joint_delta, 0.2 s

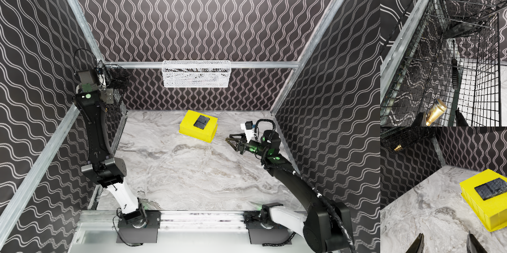R joints 9 65 39 10 -46 9, 318 -135 257, 55 81 -20, 73 -59 -35, 44. L joints 19 106 131 -58 -7 15, 463 481 410, 75 38 -54, 27 -92 -28, 29. Camera -125 58 902, 62 1 -78, 1 -100 0

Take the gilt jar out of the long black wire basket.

R500500500500500500501 L496507499484495500501
